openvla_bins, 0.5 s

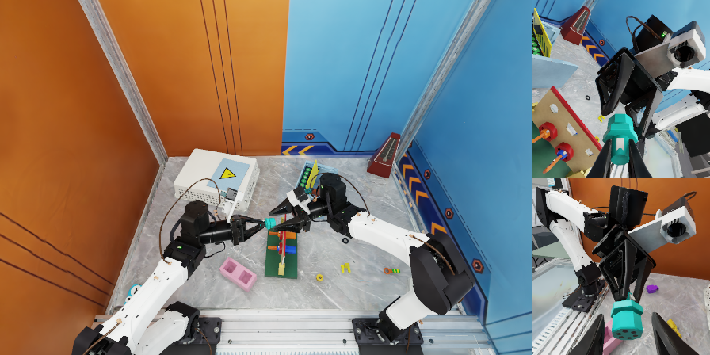R 26 123 712, -96 26 -12, -28 -74 61, 46. L -17 135 706, 96 -11 27, 27 4 -96, 17. Camera 900, 0 -64 -77

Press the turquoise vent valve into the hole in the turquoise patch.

128 128 128 128 128 128 117 128 128 129 128 128 128 0
